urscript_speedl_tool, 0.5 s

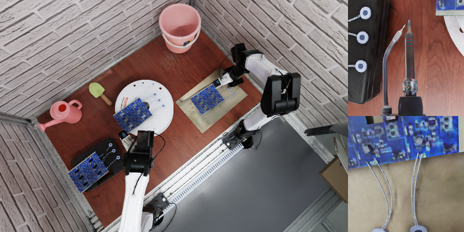R 302 866 383, -8 100 -4, -42 0 91, 35. L -178 760 6, -44 89 14, 72 26 64, 29. Camera 918, 0 98 22, 100 0 0

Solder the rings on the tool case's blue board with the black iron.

speedl(in_tool([0.000, 0.000, 0.000, 0.00, 0.00, 0.00]), a=5) # right
rq_move(154) # right
speedl(in_tool([-0.008, 0.144, -0.030, -0.17, 0.12, -0.07]), a=5) # left
rq_move(255) # left
